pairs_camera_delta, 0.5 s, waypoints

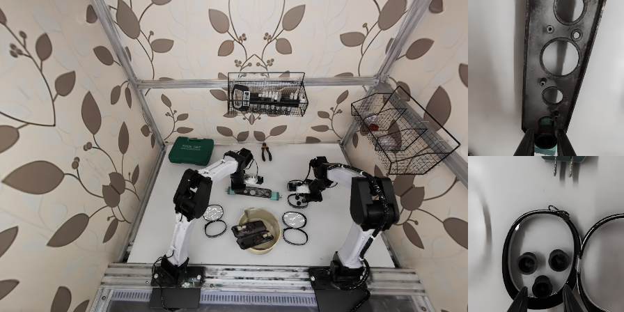R 342 204 941, -21 61 76, 7 -77 63, 29. L 28 159 971, 10 58 81, -3 81 -58, 20. Camera 887, -4 -66 -75

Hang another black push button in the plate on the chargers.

R: position x=+0 y=+12 z=+7 rotation rx=-1.9 ry=-0.1 rz=+0.3 grip=-1 | L: position x=+0 y=+1 z=+1 rotation rx=+0.0 ry=-0.1 rz=-0.1 grip=-3
